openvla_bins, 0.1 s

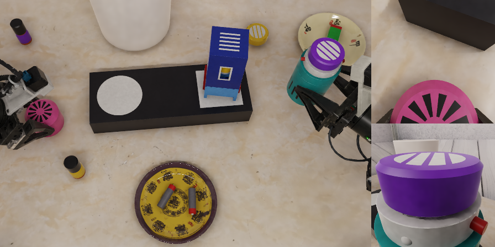R 220 -75 672, -72 -64 28, 69 -64 32, 66. L -288 -14 783, 55 5 84, 49 79 -37, 66. Camera 745, 2 -42 -91

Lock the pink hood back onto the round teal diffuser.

120 134 128 128 127 119 66 128 126 122 128 128 128 69
